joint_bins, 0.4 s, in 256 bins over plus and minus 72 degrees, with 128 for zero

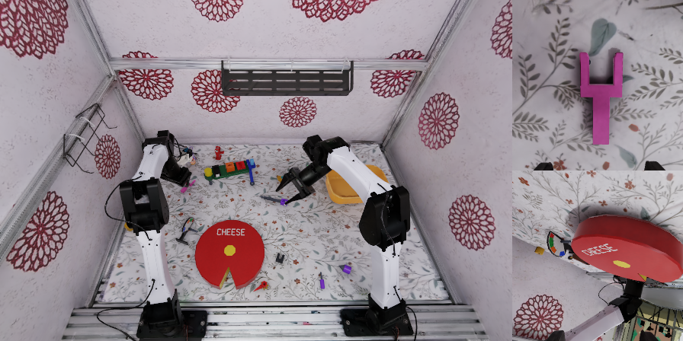R joints 20 122 113 -79 -49 69, 348 -40 176, -23 71 -67, -78 -54 -31, 46. L joints 8 135 121 -69 4 31, 488 360 66, 15 -5 -99, -41 -91 -1, 56. Camera -129 61 885, 64 -1 -77, -1 -100 0

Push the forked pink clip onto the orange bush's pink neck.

128 128 128 128 128 128 137 128 128 129 128 128 128 166
